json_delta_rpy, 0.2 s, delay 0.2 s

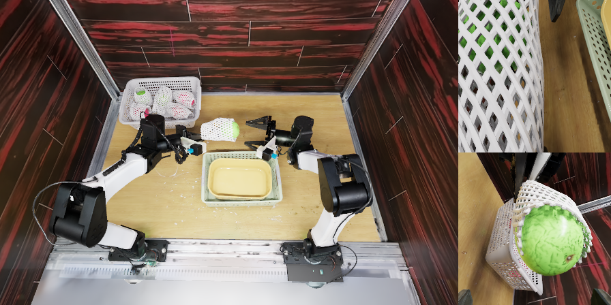R 369 -81 208, 17 98 -3, 35 -4 94, 81. L 362 82 196, 44 -82 -35, -62 1 -79, 3. Camera -102 -33 916, 49 2 -87, 2 -100 -2

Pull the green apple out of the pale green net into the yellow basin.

{"right": {"position": {"x": 3.3, "y": 15.6, "z": -2.8}, "rotation": {"roll": -0.2, "pitch": 0.5, "yaw": -0.4}}, "left": {"grip": 0.00}}
